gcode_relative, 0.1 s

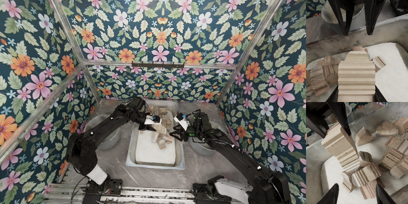R 262 -84 218, 28 80 -53, 85 -46 -24, 53. L 280 30 230, 0 -75 -66, -96 19 -22, 38. Camera -118 34 865, 69 2 -72, 4 -100 1

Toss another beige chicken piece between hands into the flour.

T1 G91 G1 X2.3 Y2.5 Z-0.5 A0.3 B-2.8 C1.6 S53.7
T2 G91 G1 X1.6 Y0.3 Z-2.9 A0.0 B0.0 C0.2 S36.2
